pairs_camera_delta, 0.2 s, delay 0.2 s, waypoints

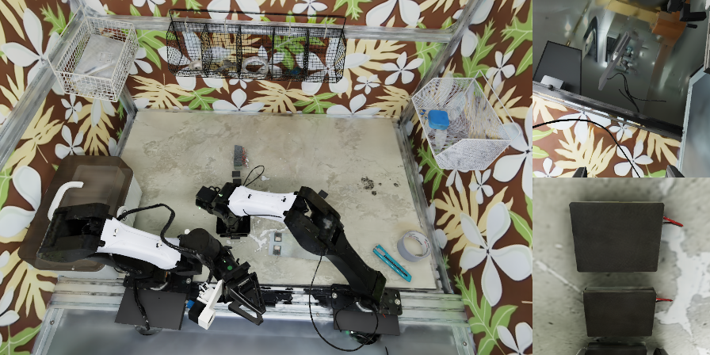R -100 186 955, 0 53 84, 100 -3 1, 35. L -15 277 595, 64 56 -53, -12 75 66, 43. Camera 926, 2 -52 -85

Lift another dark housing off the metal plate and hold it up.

R: position x=-4 y=-6 z=-7 rotation rx=+0.0 ry=-0.8 rz=+0.6 grip=+12 | L: position x=+0 y=+0 z=+0 rotation rx=-0.1 ry=-0.1 rz=+0.0 grip=+1
